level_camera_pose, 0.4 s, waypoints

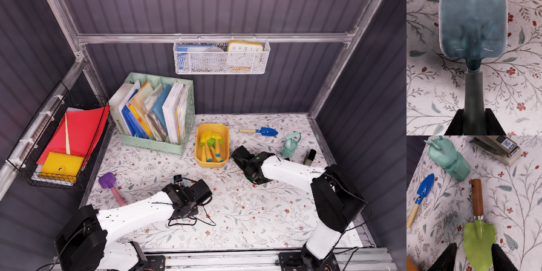R 265 789 457, 51 70 50, 29 41 -87, 40. L -82 806 294, -8 94 33, 98 1 22, 23. Camera 883, 0 78 63, 100 1 0
R566697364551570550529541413040 L480702324492594533598501522023

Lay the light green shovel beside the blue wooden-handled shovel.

R575708373547570553532543415040 L462703331493594532598501518000
